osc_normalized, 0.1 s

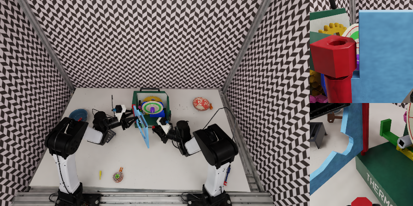R 348 -53 88, 48 85 -24, 87 -49 -2, 15. L 402 61 148, 43 -90 2, -90 -43 1, 41. Camera -109 -52 870, 64 0 -77, 0 -100 0

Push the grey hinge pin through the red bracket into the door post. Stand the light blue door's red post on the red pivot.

[0.000, 0.000, 0.000, 0.000, 0.000, 0.000, 1.00, -0.004, -0.001, -0.001, 0.002, 0.001, -0.012, 1.00]
